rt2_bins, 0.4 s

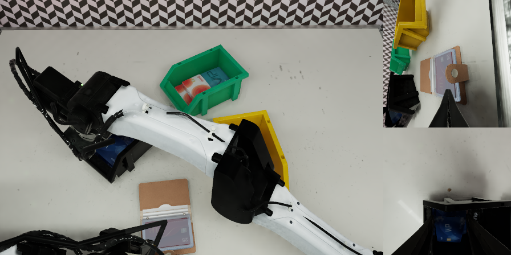R 321 202 76, 45 20 -87, 75 -62 24, 53. L 102 83 24, 57 -52 -64, -75 -2 -66, 0. Camera -122 -3 715, 58 0 -81, 0 -100 0

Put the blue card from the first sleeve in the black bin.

0 128 128 128 128 128 128 77 129 128 128 128 128 128 255
